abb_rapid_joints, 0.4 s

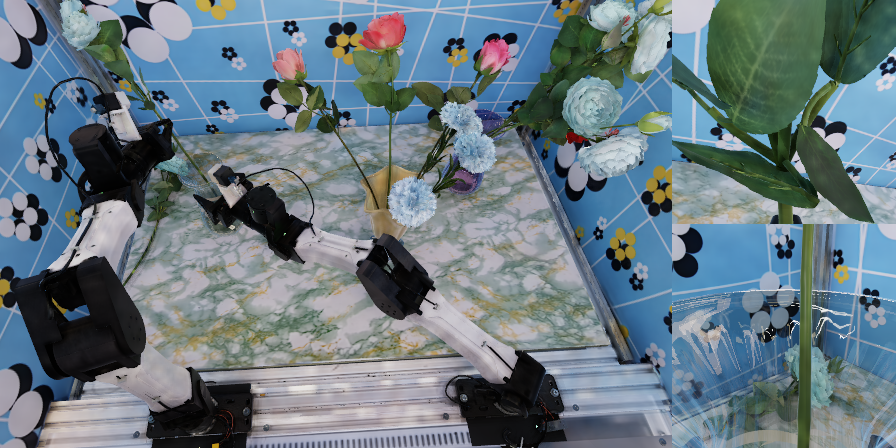R joints 53 161 133 31 -1 0, 454 300 153, 59 80 5, 80 -59 0, 72. L joints 15 96 70 18 31 -21, 516 358 290, 95 -27 -14, -19 -89 43, 3. Camera -88 29 827, 53 -1 -85, -5 -100 -2
T_ROB_R: MoveAbsJ [53.5,161.1,133.1,30.9,-0.6,0.2], vmax, fine, tool0;
T_ROB_R: g_MoveTo 72.0;
T_ROB_L: MoveAbsJ [15.3,96.3,70.0,17.7,30.8,-21.1], vmax, fine, tool0;
T_ROB_L: g_MoveTo 3.4;

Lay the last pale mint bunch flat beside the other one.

T_ROB_R: g_MoveTo 59.3;
T_ROB_L: MoveAbsJ [16.6,94.8,79.8,7.6,31.9,-23.0], vmax, fine, tool0;
T_ROB_L: g_MoveTo 0.0;
